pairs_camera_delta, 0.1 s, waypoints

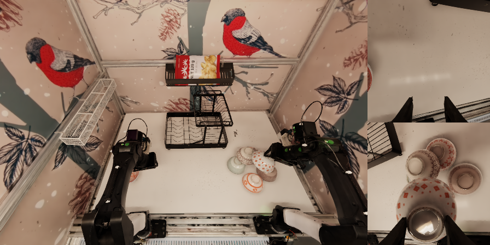R 402 156 706, -23 33 91, 92 39 9, 46. L -153 208 751, 27 45 85, 96 -21 -19, 38. Camera 855, -2 -66 -75

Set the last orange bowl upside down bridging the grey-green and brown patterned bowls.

R: position x=+22 y=+49 z=+40 rotation rx=-2.1 ry=+12.8 rz=-11.5 grip=-46 | L: position x=-60 y=+29 z=+32 rotation rx=-3.7 ry=-14.1 rz=+11.7 grip=+1
